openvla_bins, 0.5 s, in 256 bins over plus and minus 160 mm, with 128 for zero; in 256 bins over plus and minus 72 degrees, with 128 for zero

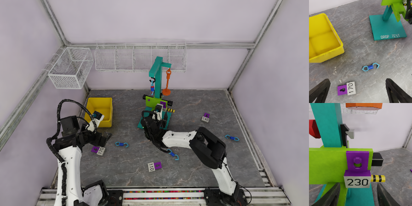R 40 49 889, 32 -66 68, 95 25 -21, 58. L -268 146 756, 29 -3 96, 91 32 -26, 93. Camera 877, 1 -63 -77

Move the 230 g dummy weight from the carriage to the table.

132 120 136 128 128 128 159 128 128 128 128 128 128 255
